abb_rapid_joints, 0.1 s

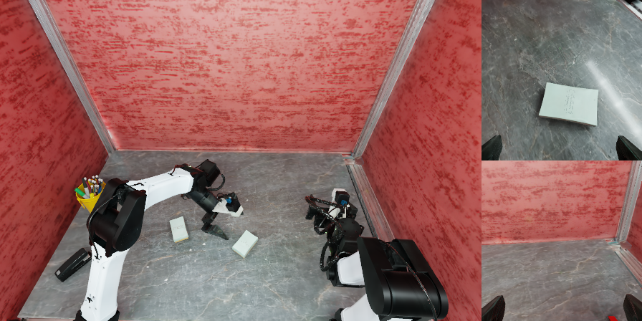R joints -3 89 12 74 0 3, 369 -323 153, 100 -4 -6, -4 -100 -3, 95. L joints -29 124 94 -53 49 86, 313 -15 86, -31 -68 -66, -89 45 -5, 96. Camera -117 -52 815, 71 1 -71, 2 -100 0
T_ROB_R: MoveAbsJ [-2.9,89.2,12.0,73.7,-0.4,3.2], vmax, fine, tool0;
T_ROB_R: g_MoveTo 95.3;
T_ROB_L: MoveAbsJ [-28.7,124.4,94.1,-53.3,48.7,86.0], vmax, fine, tool0;
T_ROB_L: g_MoveTo 96.0;

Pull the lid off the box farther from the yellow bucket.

T_ROB_L: MoveAbsJ [-30.9,128.5,98.6,-60.1,48.7,90.5], vmax, fine, tool0;
